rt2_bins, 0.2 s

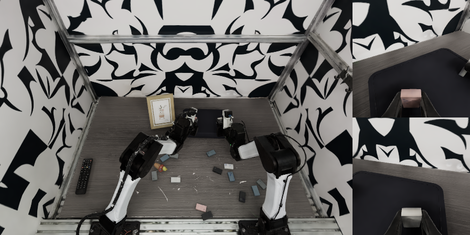R 512 -189 78, 94 22 -25, 23 -97 1, 23. L 514 -45 84, 84 -47 -28, -49 -87 0, 23. Camera -112 65 900, 62 -1 -79, -1 -100 1

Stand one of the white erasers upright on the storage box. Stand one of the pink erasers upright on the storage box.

0 128 128 128 128 128 128 208 128 128 128 128 128 128 208
